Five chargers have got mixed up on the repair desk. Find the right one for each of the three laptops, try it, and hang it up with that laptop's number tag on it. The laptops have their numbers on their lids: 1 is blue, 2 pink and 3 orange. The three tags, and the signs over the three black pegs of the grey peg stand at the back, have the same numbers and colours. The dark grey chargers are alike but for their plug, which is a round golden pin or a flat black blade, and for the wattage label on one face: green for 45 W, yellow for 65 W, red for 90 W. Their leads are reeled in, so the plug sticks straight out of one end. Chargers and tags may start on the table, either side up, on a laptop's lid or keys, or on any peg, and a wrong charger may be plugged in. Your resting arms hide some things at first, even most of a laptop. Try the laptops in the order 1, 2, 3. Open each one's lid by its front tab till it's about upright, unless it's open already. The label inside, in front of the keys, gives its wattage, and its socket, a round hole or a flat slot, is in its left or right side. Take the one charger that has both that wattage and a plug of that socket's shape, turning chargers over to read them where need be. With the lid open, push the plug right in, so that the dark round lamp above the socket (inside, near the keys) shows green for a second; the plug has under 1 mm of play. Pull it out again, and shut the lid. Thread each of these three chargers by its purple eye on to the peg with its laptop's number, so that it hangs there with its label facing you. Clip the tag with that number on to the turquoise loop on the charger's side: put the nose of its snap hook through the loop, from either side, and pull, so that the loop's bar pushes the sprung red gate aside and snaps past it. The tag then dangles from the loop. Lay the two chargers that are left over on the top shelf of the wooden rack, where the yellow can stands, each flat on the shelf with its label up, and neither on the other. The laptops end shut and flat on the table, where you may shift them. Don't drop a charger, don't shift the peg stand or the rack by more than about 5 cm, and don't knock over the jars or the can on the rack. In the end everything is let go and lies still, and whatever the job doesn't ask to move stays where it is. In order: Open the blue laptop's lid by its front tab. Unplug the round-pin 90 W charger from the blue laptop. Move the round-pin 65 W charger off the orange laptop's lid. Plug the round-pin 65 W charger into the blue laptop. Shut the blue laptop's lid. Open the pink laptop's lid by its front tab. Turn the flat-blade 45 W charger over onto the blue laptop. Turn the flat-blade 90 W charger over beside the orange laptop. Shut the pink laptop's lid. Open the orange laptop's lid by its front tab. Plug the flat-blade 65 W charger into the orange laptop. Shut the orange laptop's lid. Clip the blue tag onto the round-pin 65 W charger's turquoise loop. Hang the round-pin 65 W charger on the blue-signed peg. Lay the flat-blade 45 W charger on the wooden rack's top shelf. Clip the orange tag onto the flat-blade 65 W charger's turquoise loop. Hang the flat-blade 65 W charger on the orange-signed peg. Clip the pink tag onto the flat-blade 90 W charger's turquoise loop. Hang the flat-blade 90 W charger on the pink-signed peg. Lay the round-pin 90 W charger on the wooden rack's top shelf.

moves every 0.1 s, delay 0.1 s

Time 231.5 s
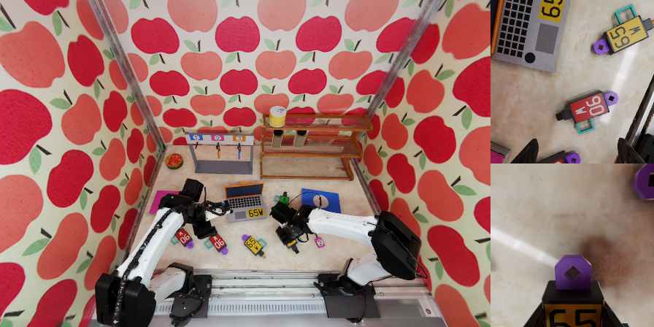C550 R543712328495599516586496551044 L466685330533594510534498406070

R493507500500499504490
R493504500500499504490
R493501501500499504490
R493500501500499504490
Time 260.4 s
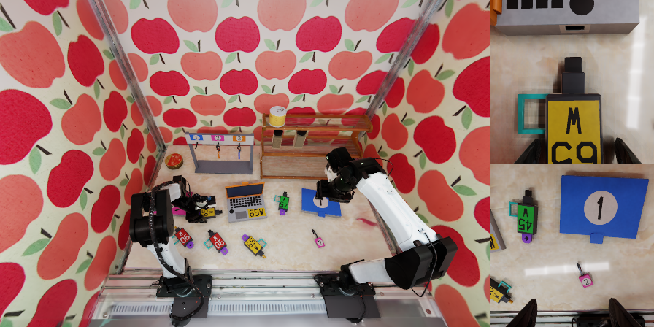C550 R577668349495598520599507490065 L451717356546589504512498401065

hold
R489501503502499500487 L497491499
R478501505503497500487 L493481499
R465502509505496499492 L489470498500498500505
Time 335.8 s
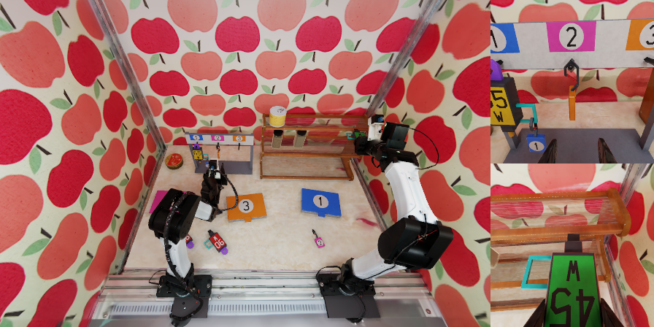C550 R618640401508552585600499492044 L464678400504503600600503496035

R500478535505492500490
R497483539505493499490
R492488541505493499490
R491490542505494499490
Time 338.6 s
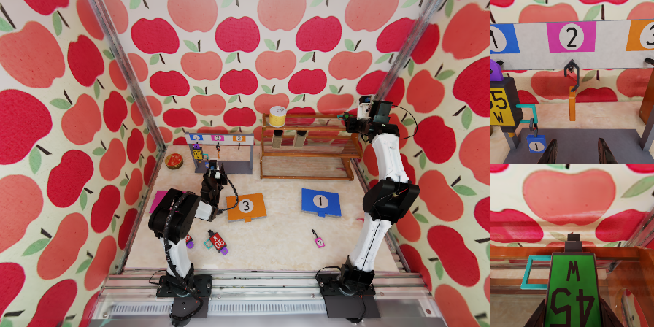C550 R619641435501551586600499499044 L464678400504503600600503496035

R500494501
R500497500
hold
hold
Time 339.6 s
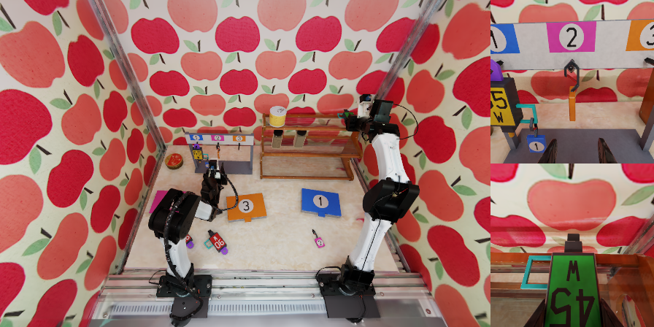C550 R618640435500549587600499500044 L464678400504503600600503496035

R503509497
R503507497
R503505497
R503505496
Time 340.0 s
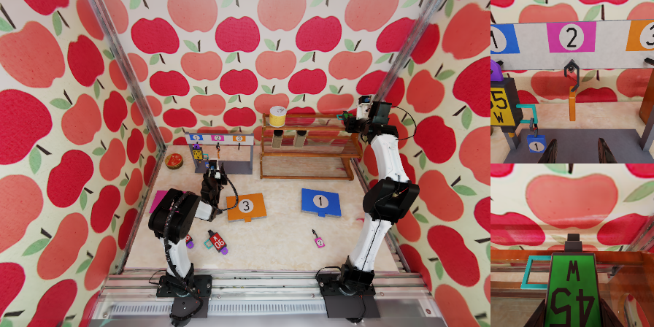C550 R618642436500549587600499500044 L464678400504503600600503496035

R503506496
R503506496
R503506496
R503506496498501500524
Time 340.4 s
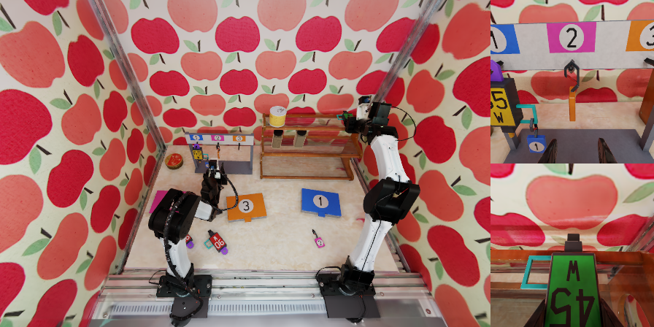C550 R618642436500548588600499500044 L464677400504503600600503496035

R503506496498501500524
R503506496498501500522
R502503496
R501502496
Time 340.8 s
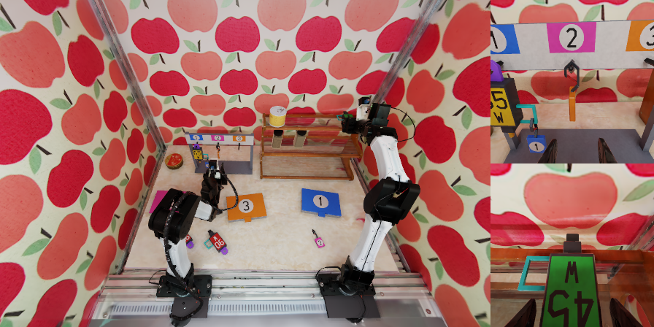C550 R619643436500548588600499500067 L464677400504503600600503496035

R501502496
R501502496
R501502496
R500502497
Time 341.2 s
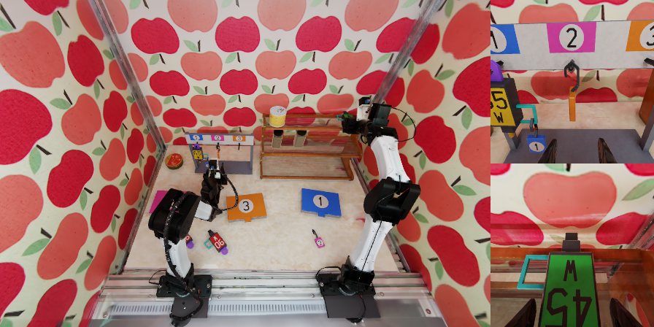C550 R619643435500548588600499500067 L464677400504503600600503496035

R500501499
hold
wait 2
L497500510
L495500519498499500500
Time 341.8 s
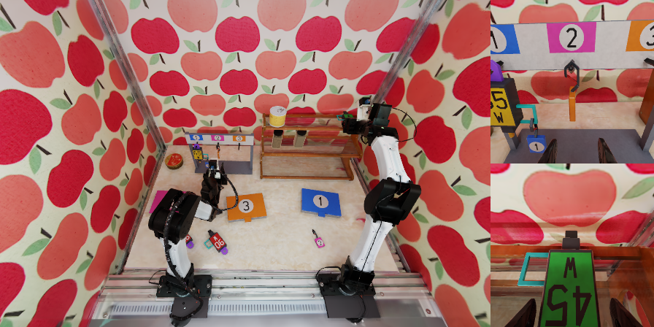C550 R619643435500549587600500500067 L464677400504503600600503496035

L496502518
L500511518496500500500
L503521517494502501500
L503523518493502501500
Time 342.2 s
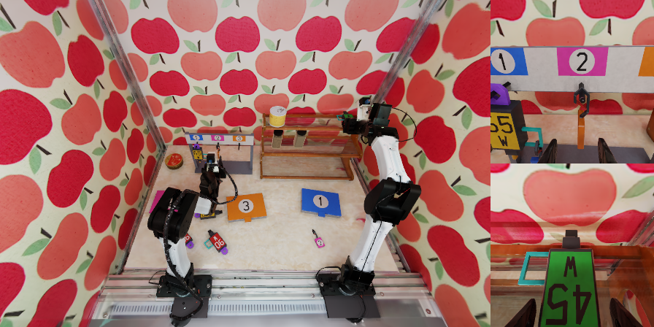C550 R619643434500549587600500500067 L462672405501499600600502499035

L502521517493502501500
L504519513494502501500
L505520511495502500500
L505521510494502500500
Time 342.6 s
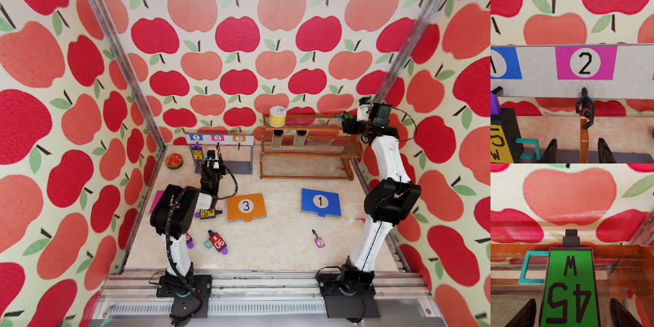C550 R619643434500550587600500500067 L462672410501500600600502499035

L504521510494503500500
L504519511495502500500
L503519510496502500500
L504521507495502500500
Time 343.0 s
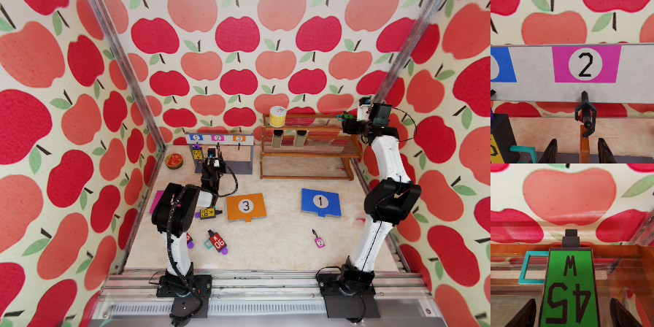C550 R619643434500550587600500500067 L462673413501501600600502499035

L504520504495502500500
L504518503496502500500
L504517503496502500500
L504517503496502500500
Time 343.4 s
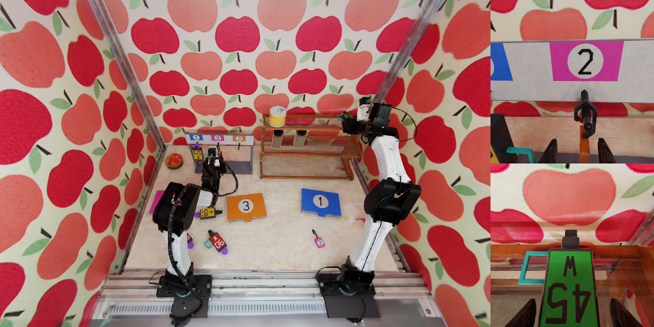C550 R619643434501550587600500500067 L462674414501502600600503499035

L503515502496502500500
L502509501498502500500
L501503500
hold
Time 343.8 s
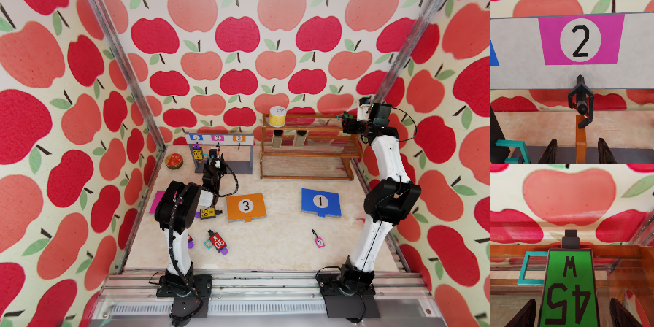C550 R619643434501550587600500500067 L463678414503505600600503497035

hold
hold
L501500493
L502500486
L502500478
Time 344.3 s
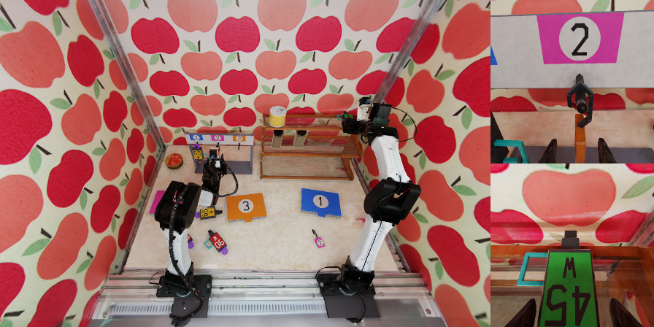C550 R619643435501549587600499500067 L463678414503506600600503497035

L502498473
L501488474
L502480478505500498500
L501479481505500498500
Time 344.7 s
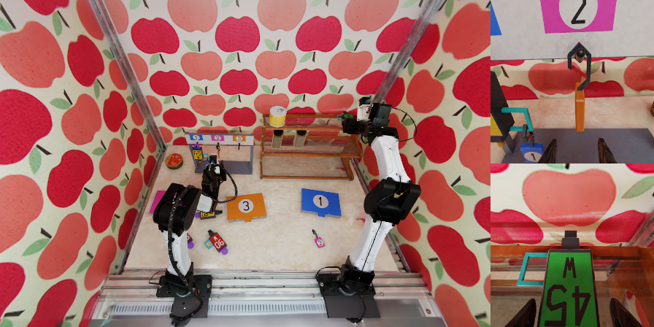C550 R619643435501549587600499500067 L462682408504510599600504496035

L501483486504499499500
L501487487504499499500
L502489486503499499500
L501489484503499499500
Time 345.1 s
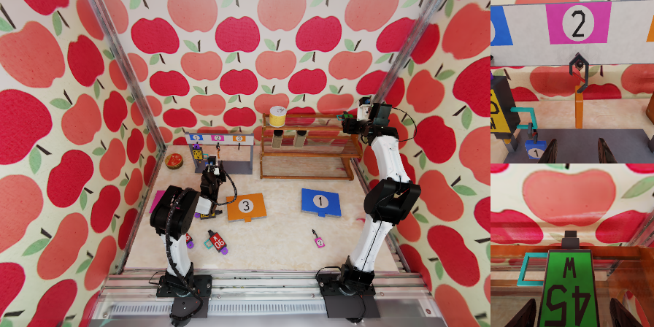C550 R619643435501549587600499500067 L462680405504508600600503495035

L501487484503499499500
L501486486504499499500
L500487489504499499500
L500488491504499500500
